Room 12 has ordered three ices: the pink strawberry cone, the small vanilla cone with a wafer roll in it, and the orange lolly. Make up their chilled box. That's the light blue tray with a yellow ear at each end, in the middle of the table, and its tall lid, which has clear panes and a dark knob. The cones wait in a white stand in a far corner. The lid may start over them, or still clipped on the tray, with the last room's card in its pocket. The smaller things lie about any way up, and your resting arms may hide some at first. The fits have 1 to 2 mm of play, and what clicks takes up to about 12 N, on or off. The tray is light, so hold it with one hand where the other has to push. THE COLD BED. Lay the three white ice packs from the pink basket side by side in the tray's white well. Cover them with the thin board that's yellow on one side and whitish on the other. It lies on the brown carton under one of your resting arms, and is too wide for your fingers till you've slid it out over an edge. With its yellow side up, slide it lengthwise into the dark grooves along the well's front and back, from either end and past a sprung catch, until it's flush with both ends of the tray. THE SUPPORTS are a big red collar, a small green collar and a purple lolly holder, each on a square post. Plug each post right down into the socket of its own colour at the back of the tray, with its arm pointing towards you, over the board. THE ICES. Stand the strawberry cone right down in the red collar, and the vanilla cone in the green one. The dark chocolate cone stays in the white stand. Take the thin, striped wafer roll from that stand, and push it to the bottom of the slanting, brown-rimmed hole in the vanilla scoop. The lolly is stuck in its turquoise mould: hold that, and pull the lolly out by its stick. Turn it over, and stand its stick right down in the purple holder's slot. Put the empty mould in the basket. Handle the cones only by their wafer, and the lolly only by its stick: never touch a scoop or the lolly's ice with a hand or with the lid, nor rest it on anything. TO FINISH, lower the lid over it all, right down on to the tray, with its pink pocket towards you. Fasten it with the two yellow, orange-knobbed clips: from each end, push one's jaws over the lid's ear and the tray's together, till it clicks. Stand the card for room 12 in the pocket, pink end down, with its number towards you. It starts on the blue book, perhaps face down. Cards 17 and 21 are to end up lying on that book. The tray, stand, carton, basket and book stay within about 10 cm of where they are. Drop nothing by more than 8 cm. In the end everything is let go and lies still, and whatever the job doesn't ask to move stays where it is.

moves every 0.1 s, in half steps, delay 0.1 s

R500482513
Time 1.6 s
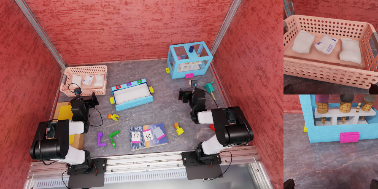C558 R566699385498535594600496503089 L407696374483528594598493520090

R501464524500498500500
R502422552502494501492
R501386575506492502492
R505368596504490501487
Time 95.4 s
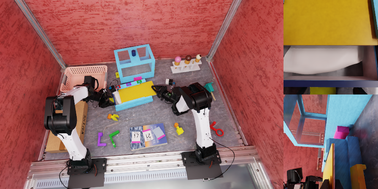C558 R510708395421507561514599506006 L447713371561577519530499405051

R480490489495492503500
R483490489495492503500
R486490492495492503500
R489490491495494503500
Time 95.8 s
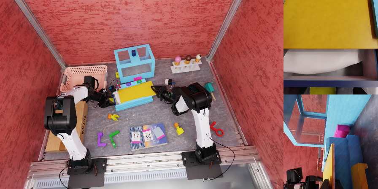C558 R509708395421508561514599505006 L447713371561577519530499405051

R491492493496494505500
R492492494498494503500
R494494495499494504500
R494494495499496504500
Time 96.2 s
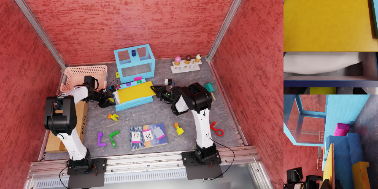C558 R508708394421509560514599503006 L447713371561577519530499405051

R495492496
R495492496
R497494498
R497492498
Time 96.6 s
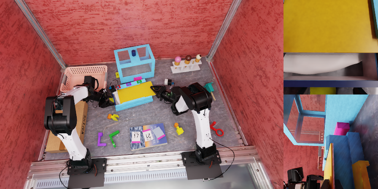C558 R508708394420509560513599502005 L447713371561577519530499405051

R497492498
R497494498
R497494498
R497494498
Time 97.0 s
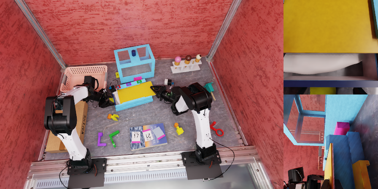C558 R508708394420509559512599502005 L447713371561577519530499405051

R497494498
R498494499
R498494499
R498496499
R498496499
R498496499
R498496499
R498496499
R498496499
R498496499
R498496499
R498496499
R498496499503498500518
R498496499503498500518
R505498507500504500511
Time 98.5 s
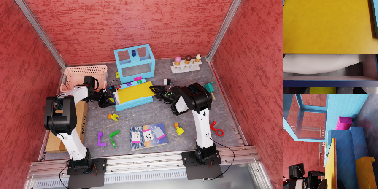C558 R506706392417506555512599506021 L447713371561577519530499405051

R512508514493510499500
R512508514492508501500
R512508514492508501500
R533508519493508499500
R556508527493508499500
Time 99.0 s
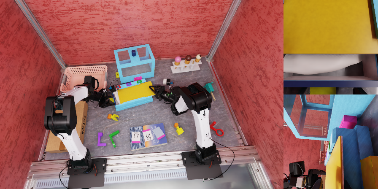C558 R506706392417506555512599507022 L447713371561577519530499405051

R577506531495506496500
R594502539499508494500
R587490536510502487500 L495502496
R566476527519494479500 L494502495
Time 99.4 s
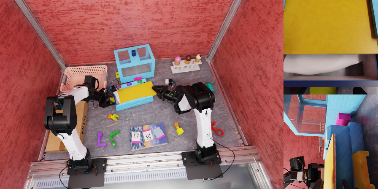C558 R513708392413509549513599505022 L448713372562576519529500404051

R544464515530484472500 L495502496
R537460509533478468500 L495502496
R536466506537474463500 L495502496
R543478504534474461500 L495502496
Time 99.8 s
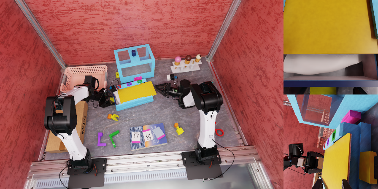C558 R514701390406513533521595524022 L448713372562576519529500404051

R546486501536468455500 L495502496
R545490495537464450500 L497502495
R542496485539456444500 L497502495
R542504472540450437500 L499502494
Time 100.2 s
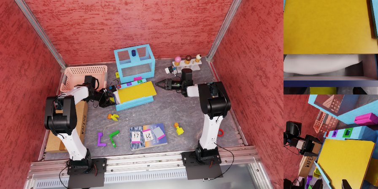C558 R515693390404522516528582551022 L448713372562576519529500404051

R544508464542442428500 L498502496
R548506456547434422500
R552518452550426415505
R555534444549420406505
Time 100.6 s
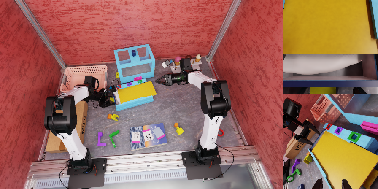C558 R515686392407537506529560574023 L448713372562576519529500404051

R556546440549414401500
R556552437544410400500
R558566444539416403500
R566580456531426407500
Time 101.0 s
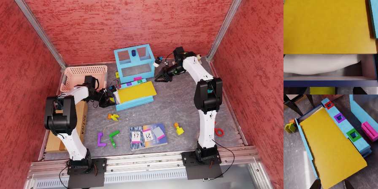C558 R513685390424565495514524596026 L448713371562576519529499404051

R566602488530434411500
R560612517535438415500
R552618537529452426500
R551618546523464436500
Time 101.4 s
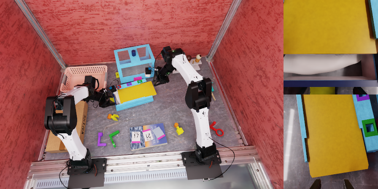C558 R511697390455589491480499598026 L448713371562576519529499404051

R556596545514480450500
R560576537507490459500
R561548526503498467500
R560530515501502473500
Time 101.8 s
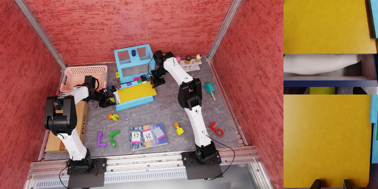C558 R510707396466594495469494595026 L448713371562576519529499404051

R560528505497504475500
R559528503496504476500
R559528503496504476500
R560528502496506476500
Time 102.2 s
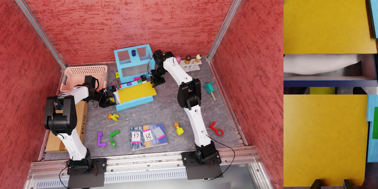C558 R510707396467594495468494595026 L448713371562576519529499404051

R556526501496504476500
R545524498495504481500
R538520497494504485500
R524516496495504491500
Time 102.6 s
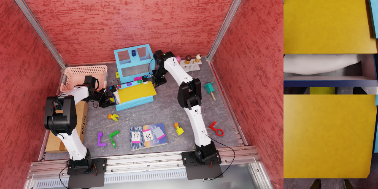C558 R515710396475597494469497595026 L448713371562576519529499404051

R508504496
R497494498
R493490499
R493490499
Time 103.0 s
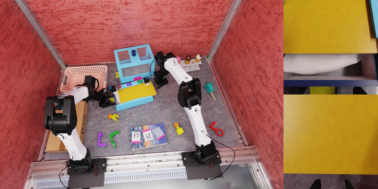C558 R518712396478597493469500595026 L448713371562576519529499404051

R493490499
R494490501
R493488502
R495486503
R495488503
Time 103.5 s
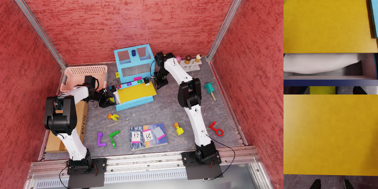C558 R518713395478597492469501595026 L447713372562576519530499404051

R495488503
R486488502
R480488499
R476488498
R468488495
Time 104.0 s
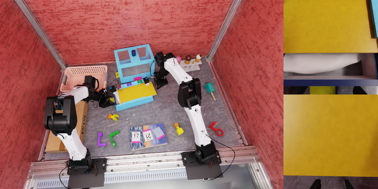C558 R517712395477597492470501595026 L447713371562576519530499404051

R463488496
R464488497
R466488498
R463492496
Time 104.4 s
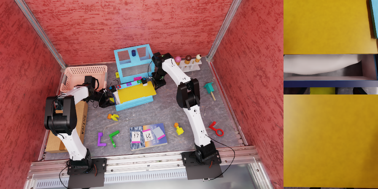C558 R514712394478597492471501596026 L447713371562576519530499405051

R455492492
R448492492
R445494489 L504500501
R448498489 L506498499
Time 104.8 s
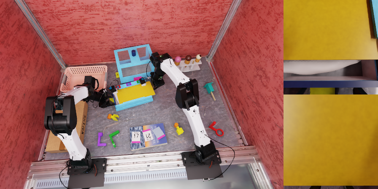C558 R511711394479598494471499596026 L447713371561577518530499405051

R458504489 L506498499
R463504491 L504498501
R459506488495496509500 L509494502502502494500
R450506483496494512500 L516490502503504493500
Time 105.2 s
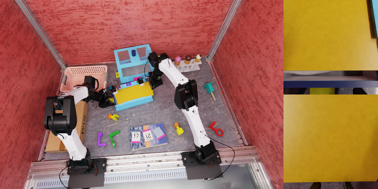C558 R509709394479598496471498596026 L447713371561577518530499405051

R442506479493494515500 L522486505505506491500
R436508474492492517500 L526482506507506488500
R430506472492492519500 L529480508508508486500
R428506471491490521500 L535476507510510485500
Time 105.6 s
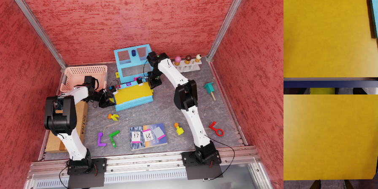C558 R507708393477597496470497595026 L447713371561577518530499405051

R433508472489492520500 L537474509509510482500
R440510475491492518500 L539472508509510482500
R454514481493494512500 L538474510509510482500
R475518493495498506500 L532476508510508485500
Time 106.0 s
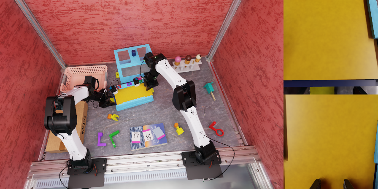C558 R498707389468594492466497594026 L449712371563575518529499404051

R504522508498502499500 L517484508506504489500
R519526515498506493500 L508490506504502495500
R527528517500506490500 L502494507502500497500
R527528517499506489500 L501494506
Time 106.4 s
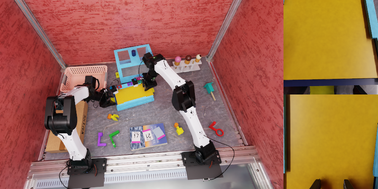C558 R497706389468594492466496594026 L449712371564575518528499404051

R533530516500506487500 L496496505501500498500
R532530515500506487500 L495498503500498500500
R531532512498506486500 L493500502
R531532512498506486500 L492504501498498503500
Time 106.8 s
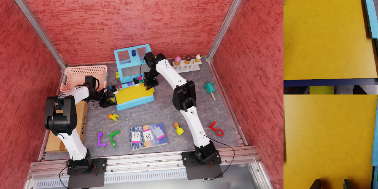C558 R500707390470595493467496594026 L449712371564575518528499404051

R531530512498506486500 L487506500
R532530511498506486500 L484506500498496506500
R527530508497504488500 L486506502498496506500
R522528505496504489500 L489506501
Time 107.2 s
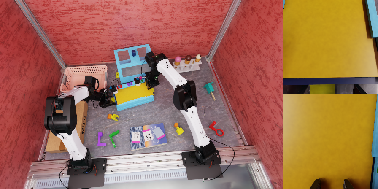C558 R503707392472596495468496595026 L448712371564575519529499404051

R516528502496504492500 L492504501
R513528503496502492500 L492504501
R513528503496502492500 L492504501
R515526504496502492500 L492502501
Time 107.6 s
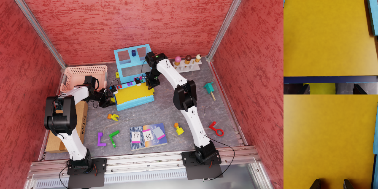C558 R503708392474596495469497595026 L448713371563576519529500404051

R512526504498502493500 L494502501
R510524503497502495500 L496500502
R510524503497502495500
R510524503497502495500
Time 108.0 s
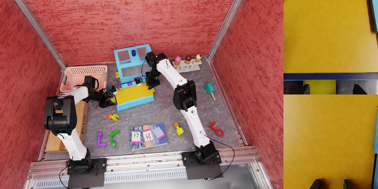C558 R503708392474596495469497595026 L447713371562577519530499405051

R509522502
R509522502
R509522502
R509522502
R509522502
R509522502
R509522502
R509522502
R509522502
R509522502
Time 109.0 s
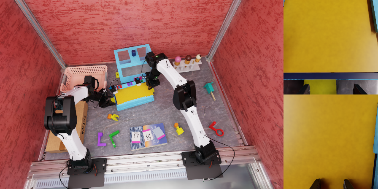C558 R503708392474596494469497595026 L447713372562576519530499405051

R509522502
R509522502
R509506502 L510498500
R512492502498500499500 L522498502
R516476502 L520498501
R519460502 L516498500
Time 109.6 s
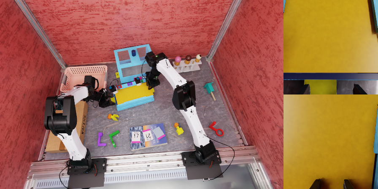C558 R504708392474596494470498595026 L448713371562576518531498405051

R536456477 L510498500
R547452448 L506498502
R531446445503494505500 L506498502
R517454475515490510500 L506498502
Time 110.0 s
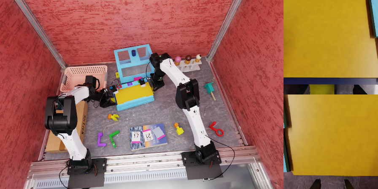C558 R515709385481597485473510596026 L449713371562577518531498405051

R510468503523490513500 L503498502
R509470505518492512500
R489464527518492512500
R469456542522492515500
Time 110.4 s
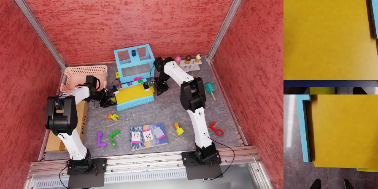C558 R519713384481597487473508596026 L449713372561577518531498405051

R459460542518492512500
R459476532513492510500
R465486521507492508500
R473482509502492507500
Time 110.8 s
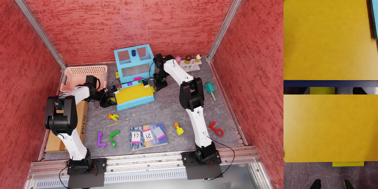C558 R516713392479598493472501596026 L449713372561577519531498405051

R475472506504492508500
R473468504504492508500
R473468504504492508500
R472472506504494508500
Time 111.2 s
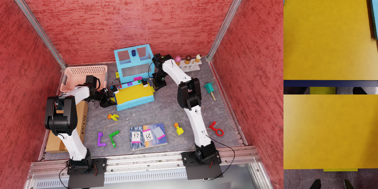C558 R515714394479598494472500596026 L449713372561577519531499405051

R474474500502494507500
R475470496502494507500
R478466493502494507500
R479464491504494508500
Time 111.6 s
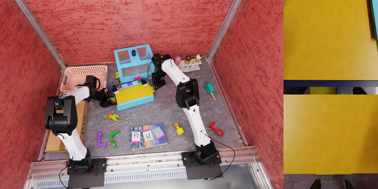C558 R514715396479598493472501596026 L449713372561577519531499405051

R481464492504494508500
R479466494504494508500
R479466494504494508500
R481466495504494508500
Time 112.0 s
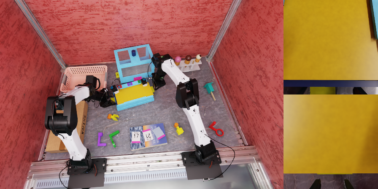C558 R514714395479598492471501596026 L449713372561577519531499405051

R483470496505496507500
R490474500503498505500
R496478502505500504500
R500484503
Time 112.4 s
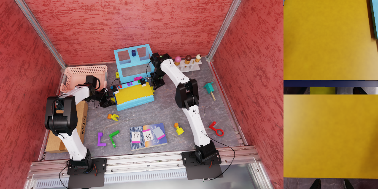C558 R512712394477597493469500595026 L449713372561577519531499405051

R500490503
hold
R503512500
R503514500
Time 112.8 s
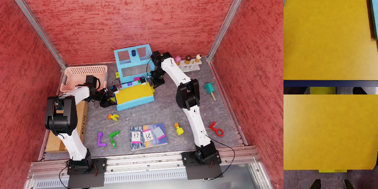C558 R512709394476597495469498595026 L449713372561577519531499405051

R502512501
R502506504
R502504504
R502506501
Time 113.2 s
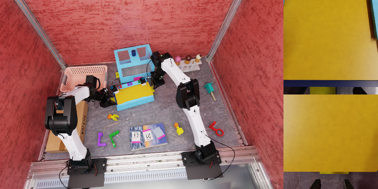C558 R512710394476597494469498595026 L449713372561577519531499405051

R502504501
R502504501
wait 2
R494504498
R488504496
R482504493
R475502493
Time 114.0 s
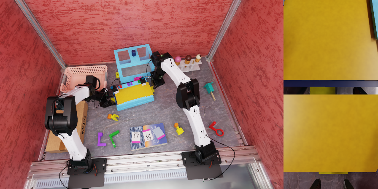C558 R511710394476597494469498595026 L449713372561577519531499405051

R473504492
R475504493
R485510493
R488510496
